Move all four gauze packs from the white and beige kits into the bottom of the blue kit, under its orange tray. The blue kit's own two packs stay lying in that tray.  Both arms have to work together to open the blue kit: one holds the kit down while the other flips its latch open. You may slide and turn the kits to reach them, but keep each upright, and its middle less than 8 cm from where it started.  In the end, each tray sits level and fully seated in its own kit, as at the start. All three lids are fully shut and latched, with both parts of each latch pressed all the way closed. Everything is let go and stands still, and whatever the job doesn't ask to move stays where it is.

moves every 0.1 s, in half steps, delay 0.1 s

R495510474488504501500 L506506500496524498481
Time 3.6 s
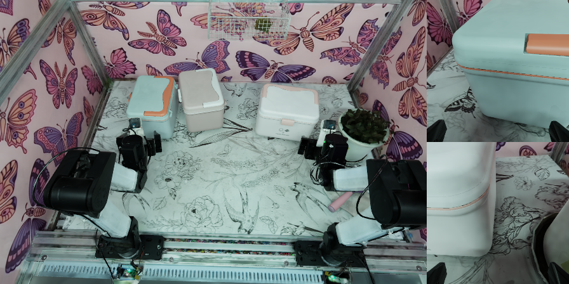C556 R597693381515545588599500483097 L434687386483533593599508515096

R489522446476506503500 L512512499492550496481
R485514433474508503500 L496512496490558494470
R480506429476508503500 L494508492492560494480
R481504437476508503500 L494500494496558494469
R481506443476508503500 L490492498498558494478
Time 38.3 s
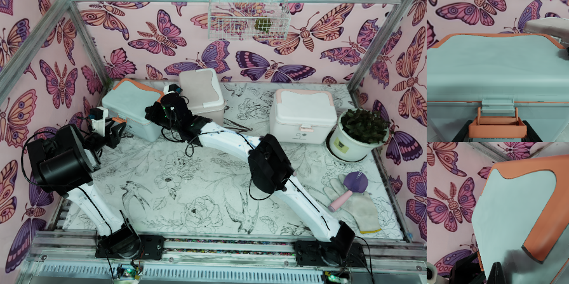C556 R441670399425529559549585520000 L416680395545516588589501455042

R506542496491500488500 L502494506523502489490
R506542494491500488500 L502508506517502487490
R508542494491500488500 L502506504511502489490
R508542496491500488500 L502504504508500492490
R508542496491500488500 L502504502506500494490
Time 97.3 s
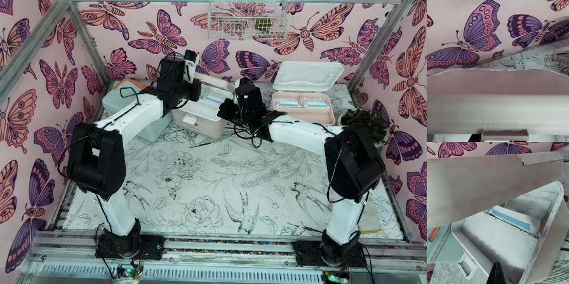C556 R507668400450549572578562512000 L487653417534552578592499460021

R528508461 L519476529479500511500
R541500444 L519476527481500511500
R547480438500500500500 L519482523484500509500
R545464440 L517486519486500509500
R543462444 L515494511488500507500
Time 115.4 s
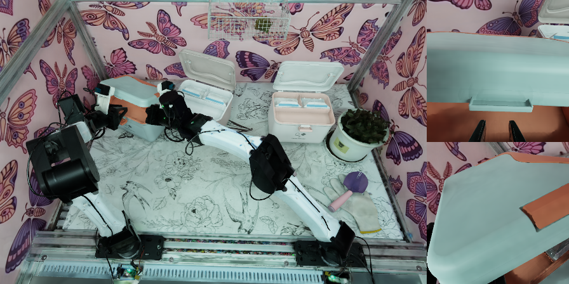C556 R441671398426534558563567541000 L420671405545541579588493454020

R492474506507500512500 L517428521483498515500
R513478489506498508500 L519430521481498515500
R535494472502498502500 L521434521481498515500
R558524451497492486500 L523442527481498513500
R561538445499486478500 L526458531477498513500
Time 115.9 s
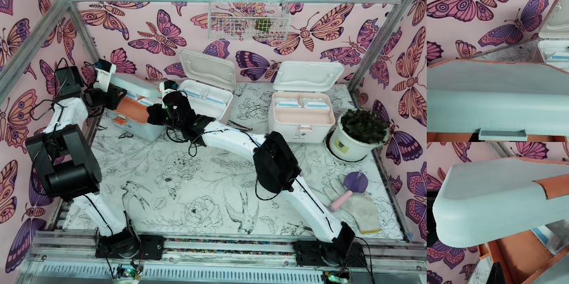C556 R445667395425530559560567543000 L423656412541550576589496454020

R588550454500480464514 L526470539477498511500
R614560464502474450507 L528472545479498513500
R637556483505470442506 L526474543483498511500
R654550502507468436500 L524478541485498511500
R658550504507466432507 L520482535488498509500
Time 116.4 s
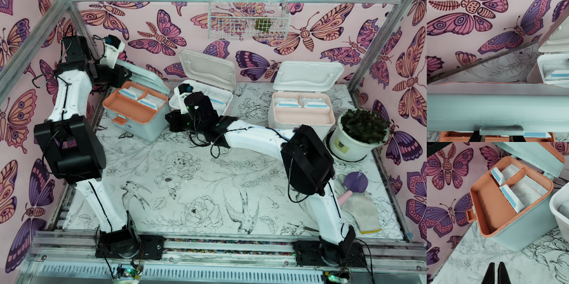C556 R464666388426541553567552553008 L428646423539559571588498453020

R656560494502462428505 L518484533492498506500
R653570484498460424507 L515490523494498504500
R653576478496460422505 L515494519496498504500
R657574476496460424507 L511496513
R657562478496460426505 L511496513
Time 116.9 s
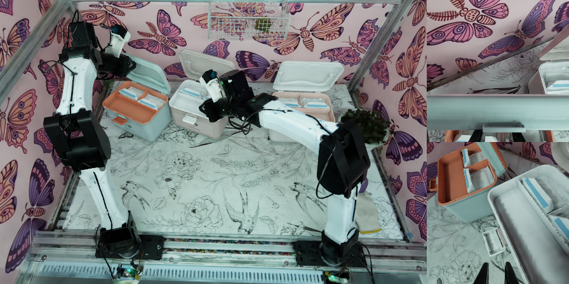C556 R494662393437560549571519568019 L431643429538561569588499452020

R655548482496460428507 L508498510
R653538484497460430505 L506498506
R654530486499460432507 L504498504
R655530484499462430505 L504498504
R658528486499464430508 L504498504
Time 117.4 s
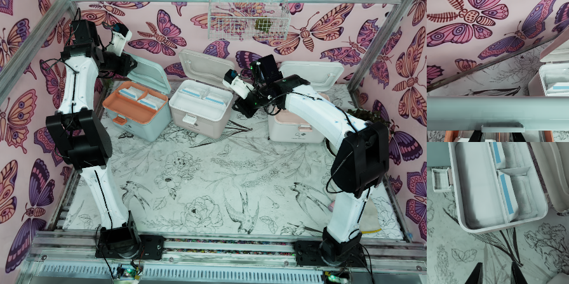C556 R524662396455577546558486580030 L432643430538562569588499452020

R656526488499464430506 L504498504
R658524490499464432507 L504498504
R658522492499464432505
R654520492497468434507
R650516493497470438505
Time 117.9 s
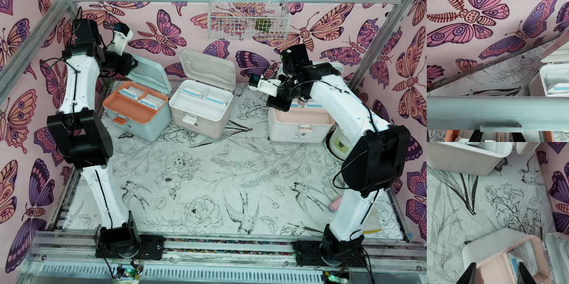C556 R553659400478584550533458585041 L433643431536563569588500453020

R634518489493474446508
R619522486490480454505
R589530480484486467500
R565538475481490475500
R539544472479494485500
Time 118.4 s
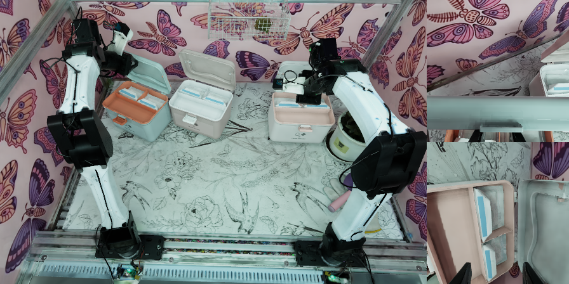C556 R576655403497583556511445583050 L433643431536563569588500453020

R523548473478496491500
R513548473476498495500
R511548475476500497500
R511548475476500497500
R511548475476500497500
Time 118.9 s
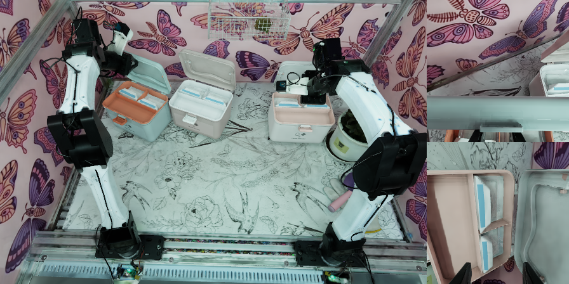C556 R579655402499583556506444583050 L433643431536563569588500453020

R509546478478500499500
R505542484482500499500
R501534488484500501500
R498526492490500500500
R498514496494500500500
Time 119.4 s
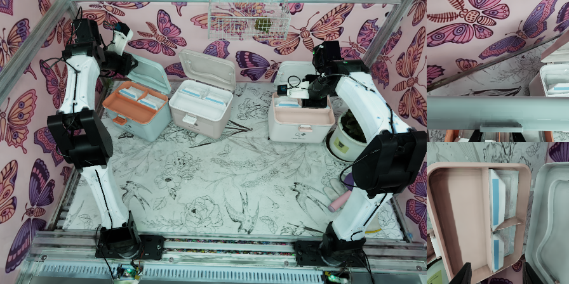C556 R580659399500587549506451587050 L433643431536563569588500453020

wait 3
R496498502
hold
hold
R468520534500502498500 L481500479500494498500
R435540563500502496500 L462500458500490496500
R442556577 L453506442494474490500
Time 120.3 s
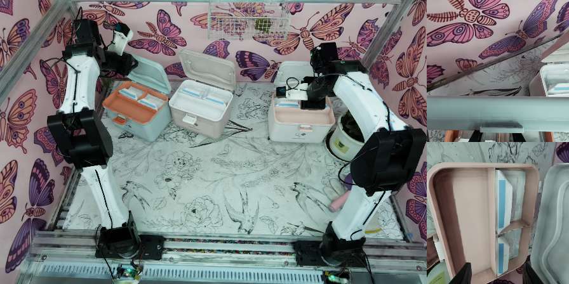C556 R578662401500589546506454588050 L432645430536564568589499454020

R467558572504506498500 L447490437491458486500
R502540548506508498500 L455478444489444485505
R516522539510510498500 L463484450485434483505
R513518525510508498500 L470500455479426479507
R511528511506506498500 L470516455475422477500
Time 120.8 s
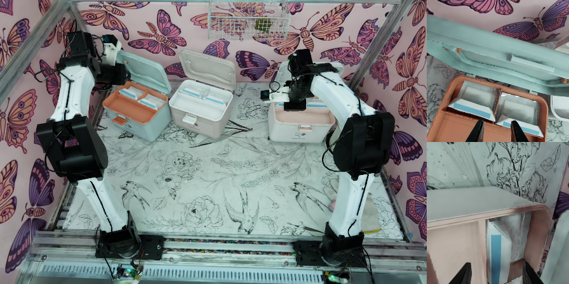C556 R571675410501590544504456590050 L425649420524569568597486480025

R508530500 L478520457473420475506
R510520496 L478522453473420475500
R508500492504506498500 L477522447471418475506
R507488482506506498500 L477522441469416475500
R507480474504504498494 L477524439467416476506
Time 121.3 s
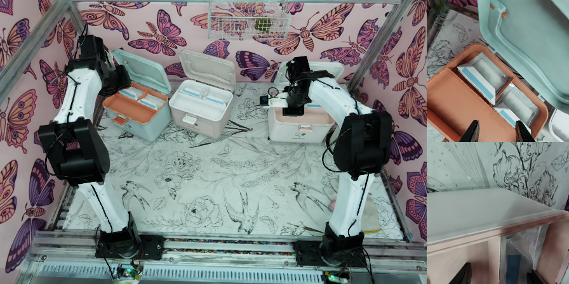C556 R571681409501590543505457590050 L422655415506578562592472527034

R508478462502504498494 L479522439467418476500
R509472470500504498485 L477520443467418478506
R507468476500504498488 L479530445465418478500
R508470492500504498482 L480538459465428482506
R506468508502504498487 L481538471469438485500
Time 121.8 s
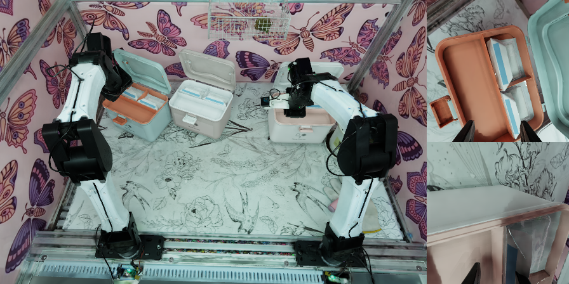C556 R572680406502590543505457590030 L421658409494588548564467569042

R505464514506504498493 L483526477478458491500
R505474512 L485518473484474497500
R506492502 L489510471488486501500
R506496502 L489506475490492504500
R506494504 L489504477492494504500
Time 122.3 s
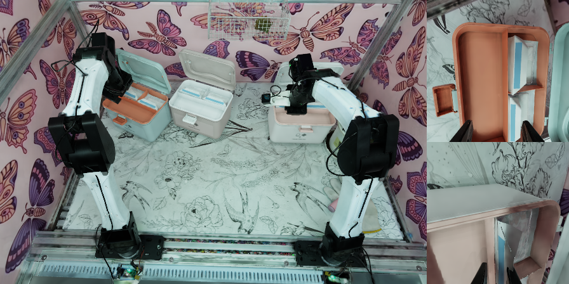C556 R572677406502590544506456590021 L420661408492592539547469582045

R506494504 L489504479492494504500
R504494504 L491504482492496504500
R502494504 L493502484494498504500
R502496504 L496500490
L498498496
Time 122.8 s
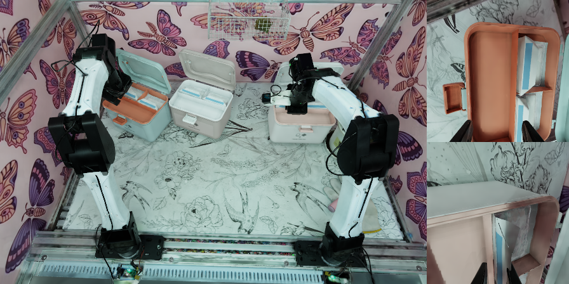C556 R573676407503590544506456589021 L418662405489593536546473585045

hold
hold
hold
hold
R500500500500498500480 L502524502490500506500
R500500500500498500480 L504550506477498513500
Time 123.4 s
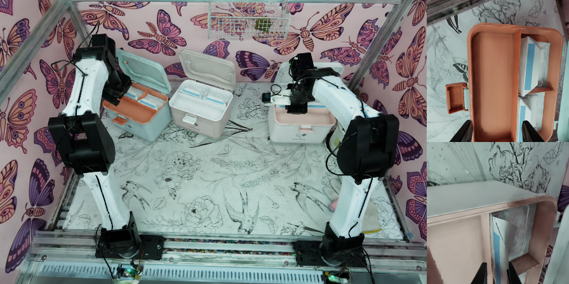C556 R573676407504590544507455589013 L418662405488593535546474585045

R500500498500498500494 L509568516473500515500
R498500500 L511582525473500515500
L507580514477498511500
L500564508483498511500
L498552504486498509500
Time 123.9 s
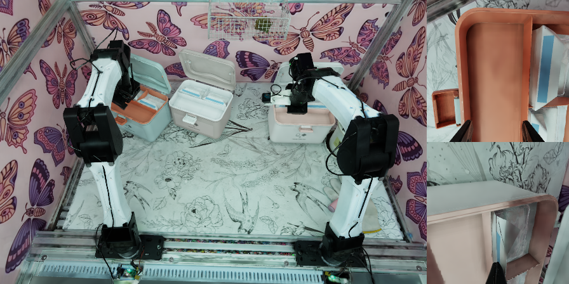C556 R573676407504590544507456589001 L420673408481596522548489587045

L500552504486498507500
L502546504488498505500
L502538504490500502500
L502524504494500502500
L500516504
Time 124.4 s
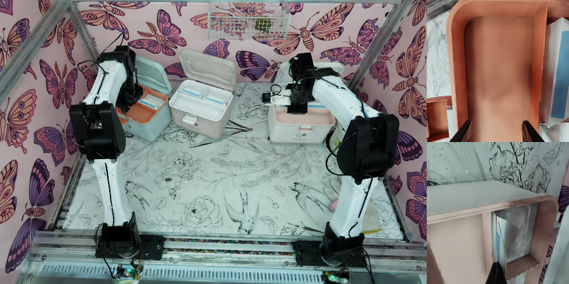C556 R573676407504590544506456589001 L420678408478596517548495587045

L500516504
L502516504
L502516504
L502512504
L500504504
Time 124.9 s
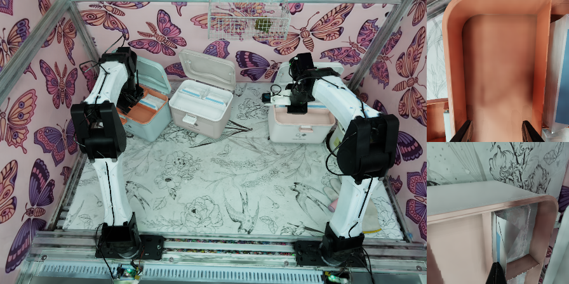C556 R573676407504590544506456589001 L420680408478596516549497587045

hold
L498496502
hold
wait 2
R504476492498502500500 L500500498500500498509
R505452484498502498500 L500500498500500498509
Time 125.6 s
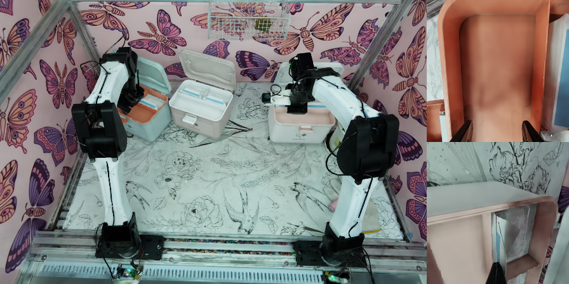C556 R573676407503590544506456589001 L420681408478596516548497587047

R505420484504502498500 L500500498500500498519
R505398486510504498500 L502500498500500498514
R507386448512508497500 L502500498500500498509
R510374411512514497500 L502500498500500498508
R510366377506528502500 L502500498500500498508
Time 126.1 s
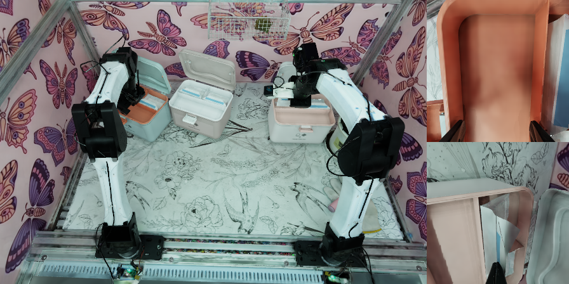C556 R573664405504588547507453588001 L420681408478596516548497587059

R509374363500540506500 L504500498500500498508
R499414358487558515500 L504500498500500498508
R489440358479572523500 L502500498500500500508
R476480373470586532500 L502500498500500500508
R470504387466596536500 L502500498500500500508
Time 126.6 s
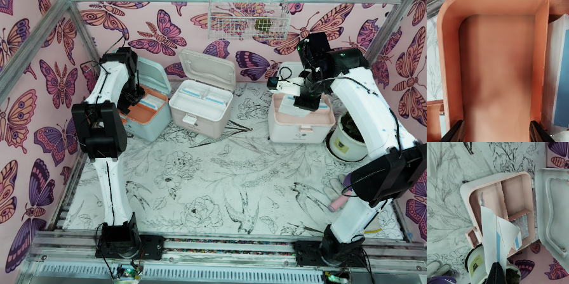C556 R568645383506590544532457584001 L420681408478596516548497587059

R465534406464600538500 L500500498498500500508
R458562422462598538500 L500500498498500498508
R455592436462588534500 L500500498500500500508
R453614446463578530500 L502500502500500500508
R458626462467564522500 L502500502500500500508
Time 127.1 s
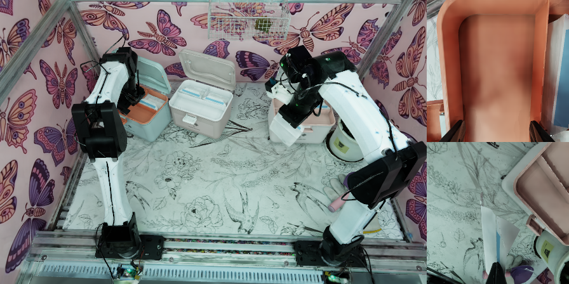C556 R561654367504598520578484561001 L420681408478596516548497587059

R461628478475556517500 L500500500500500500508
R455612486485542513500 L500500500500500500508
R447598487492530508500 L500500502500500500508
R437578481498518506500 L500500502500500500508
R433566477500512504500 L500500500500500500508
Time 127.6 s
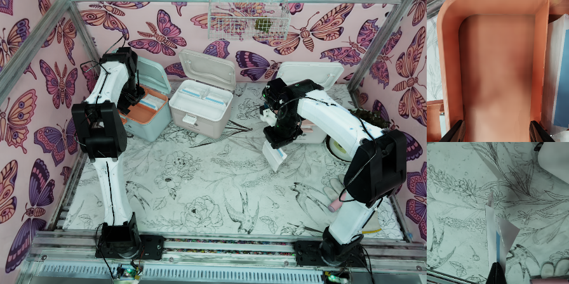C556 R553678360500600504592499540001 L420681408478596516548497587059

R431558477500510504500 L500500502500500500508
R431556475500508502500 L500500500500500500508
R435554475500506500500 L500500500500500500508
R437554473 L500500500500500500508
R449556476500504500500 L500500500500500500508
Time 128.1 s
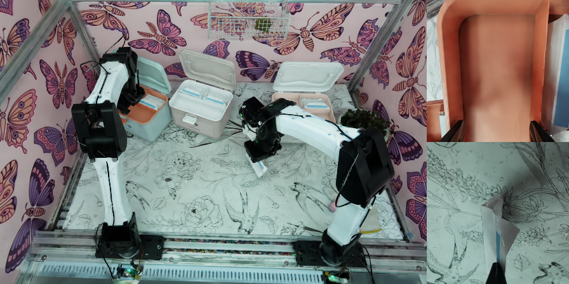C556 R538689355498600504592501539001 L420681408478596516548497587059

R459560478 L500500500500500500508
R479558481498504496500 L500500500500500500508
R491554480496504494500 L500500500500500500508
R499536486496504494500 L500500500500500500508
R504520490498502494500 L500500500500500500508
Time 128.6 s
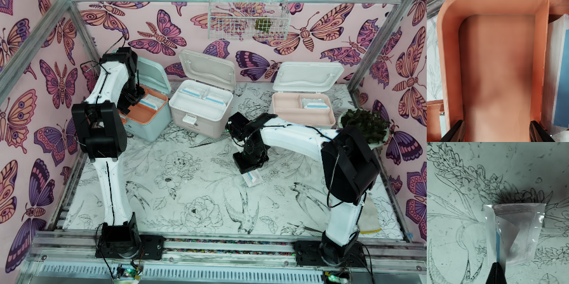C556 R531699351498600502592501540001 L420681408478596516548497587059

R504508494 L500500500500500500508
R506506494 L500500500500500500508
R508506492 L500500500500500500508
R508506492 L500500500500500500508
R508506492 L500500500500500500508
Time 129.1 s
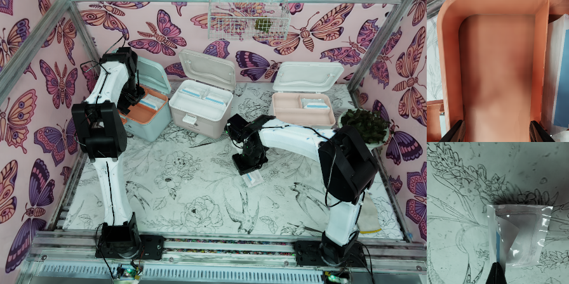C556 R530701351498600502592501539001 L420681408478596516548497587059

R508506494 L500500500500500500508
R508504496 L500500500500500500508
R508504498 L500500500500500500508
R508502498 L500500500500500500508
R506500498 L500500500500500500508
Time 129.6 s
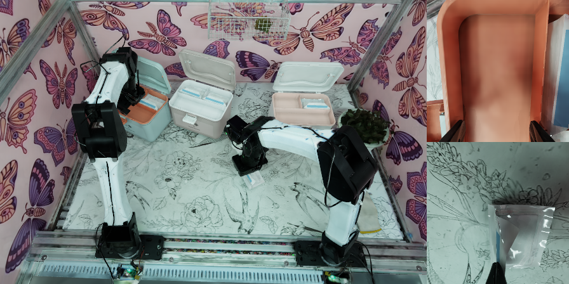C556 R531701350499600501592501539001 L420681408478596516548497587059

R504500500 L500500502500500500508
L500500500500500500508
L500500500500500500508
L500500500500500500508
L500500500500500500508
R500498500500500500520 L502486492496500498508
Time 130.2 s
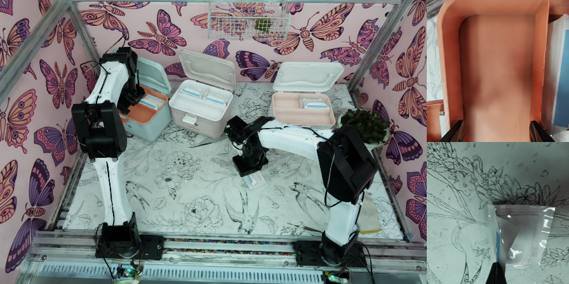C556 R531701350500600501592500539001 L420681408478596516548497587059

R500498500500500500520 L501472482492500498508
R502498498500500500523 L504456492496500498508
R504498496498500500510 L506450502500502498508
R509492490496500496516 L502444506506502496508
R515484483492500494511 L496442502512502495508
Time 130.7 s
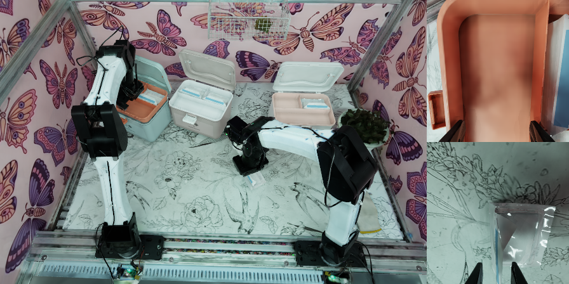C556 R532701349501600500592499539031 L421673409480596517548495587059

R510456492496496496506 L492440494516502495508
R502430504502492500500 L488432491522502497508
R501414524510484504500 L481426449520502499508
R512410535516476503500 L478424415520502499508
R532414542520466503500 L481434391516502501508
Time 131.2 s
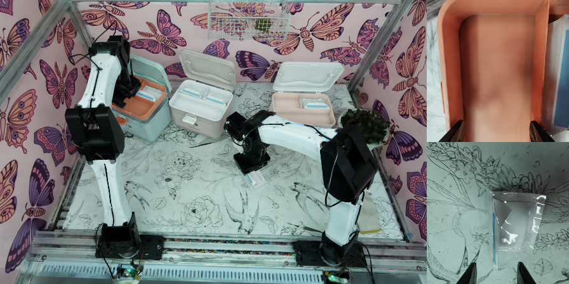C556 R533695349504600498591497542040 L421668403484597519547491588059

R547418552522460503500 L481446389516502503508
R561426561524456501500 L487470389512502507508
R565432565526450501500 L492488382506502508508
R567436567528448499500 L494498378502504508508
R567438569528446499500 L492500376502504510508
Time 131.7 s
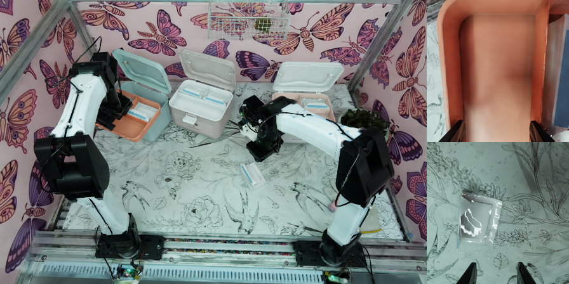C556 R544686358504600508580492559040 L421664376485597519547490588059

R565440569530444499500 L490500382507502512508
R565442569530444499500 L488500386509502514508
R563440569530444501505 L488512410511502513508
R563442569530444499505 L487524431513502513508
R561442569530444499500 L484548463513500513508
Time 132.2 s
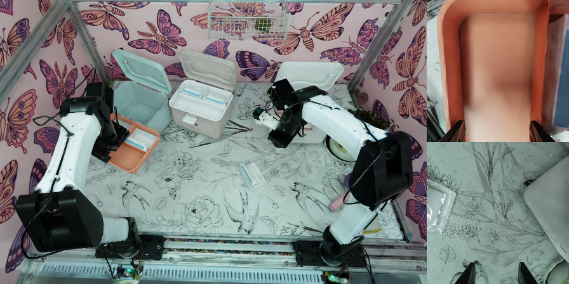C556 R560679370503598520561483577043 L422667351483597519547491588059

R557438569532442500500 L483562487513500513508
R556432571534442502500 L483578511513500511508
R554424575536442504500 L483586525515500511508
R552422576536442504500 L485594523511502511508
R552422574536440504500 L487598517509502512508
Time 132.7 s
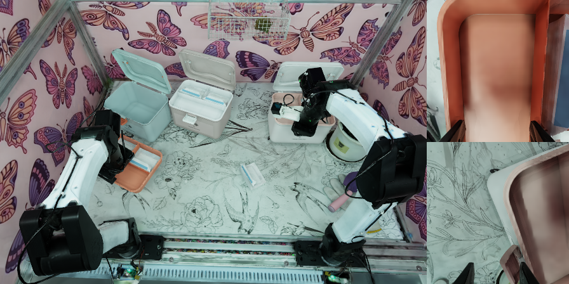C556 R577674381500596529538473589044 L422685343482597517547494588059

R552430572534444502505 L487584517506502510508
R556440571532448500505 L487568519506502510508
R549452568528456501500 L487548521508502510508
R545458564524462501500 L487538517508502510508
R531460553522470503500 L489528511506502508508
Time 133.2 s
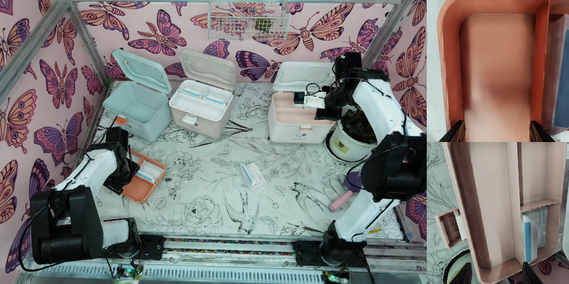C556 R592666392492591541516461591049 L422701342481597514547497588059

R520462543520476503500 L488522507504502508508
R503470526514482503500 L488512507504502508508
R495474520512486503500 L488506507504502508508
R491478516510490506500 L488502507504502508508
R491480514508492506500 L488500505502502508508
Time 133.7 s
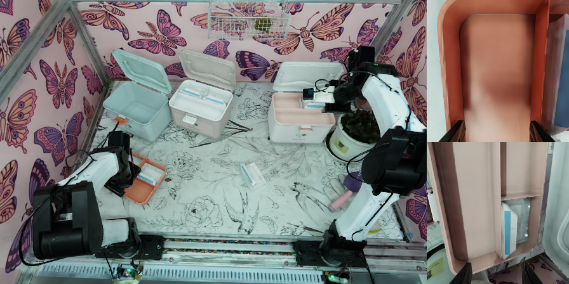C556 R597663397489589545507456589049 L422705342481597514547496588059

R491480512508494506500 L490500502502502508508
R493480512508496506500 L490500502502502508508
R494482510508496504500 L490500502502502506508
R496486508506498504500 L492498502502502506508
R498490508 L496498502502502504508
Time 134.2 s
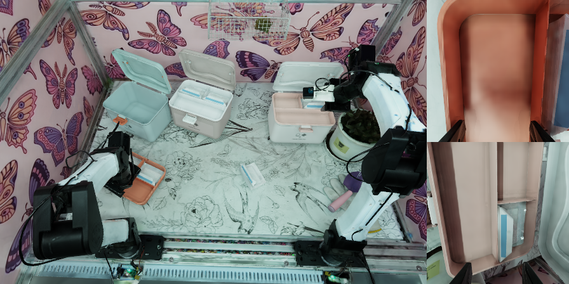C556 R596662398486588546506455589049 L421705343479597515547497588059

R500492506 L498498502500502502508
R500496504 L500498500500500500508
L500498502500500500508
L500498502500500500508
L500498502500500500508
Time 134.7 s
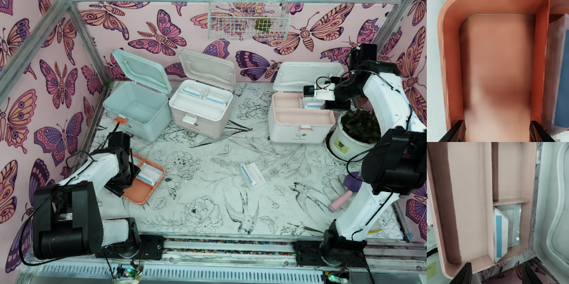C556 R596661399485587547506453588049 L421705343478596515548497588059

L500498502500500500508
L500498502500500500508
L500498502500500500488
L500498502500500500488
L500498502500500500491
hold
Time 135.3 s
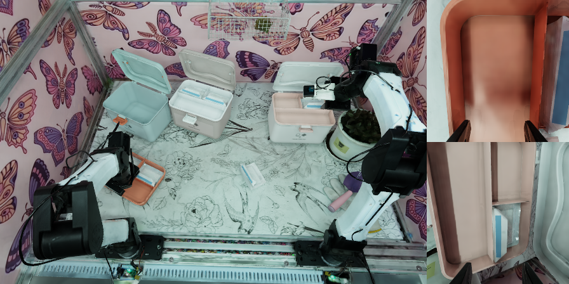C556 R596661399485587548506453588049 L421705343477596515548497588049

hold
hold
hold
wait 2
R512512509497508486500 L500468494500494500500
R523522519495518474500 L499434488498486500500
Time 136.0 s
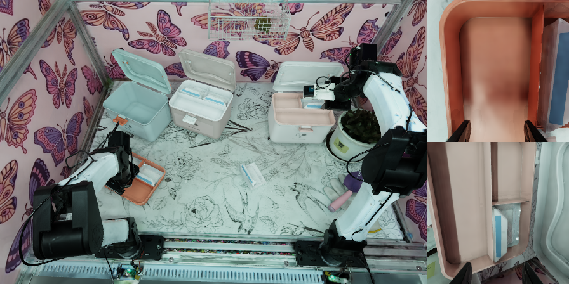C556 R596661399486587548506453588049 L420705343477596516548497588049

R518530533497518470500 L513416515508484502500
R502534544499514474500 L530418535514482503500
R501538554501510480500 L550442550514486503500
R505540558503508486500 L561458559514484503500
R509542552504508492500 L563466567514484505500
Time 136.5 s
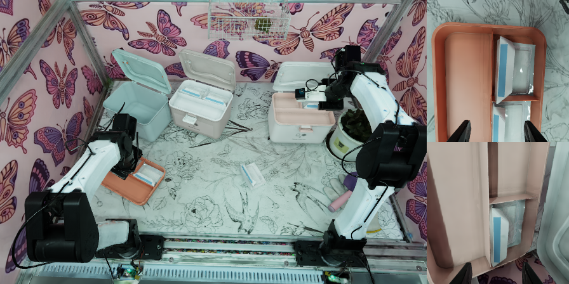C556 R596667404500589545504455589049 L427689353475593526546488588049

R508544544504506496500 L564466573516482505500
R503542530 L562462577520482507500
R501544518502504498500 L562460581520482507500
R500546504498502498500 L562462579520482507500
R500544500496502498500 L560462579520482507500
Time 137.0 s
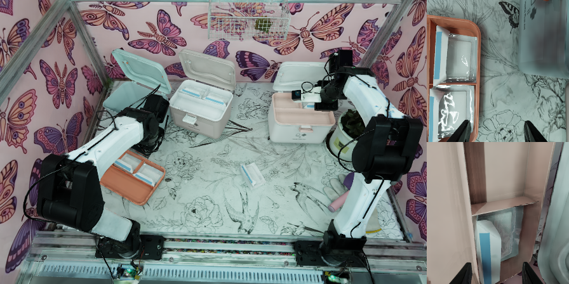C556 R597674409503588547505453588049 L443680370472589536544478587049

R500534494 L558464577520482509500
R500526490 L558464577518484509500
R499516480496502498500 L558464577518484509500
R499502476 L556466575519486511500
R499486474500502498493 L556468573517486511500
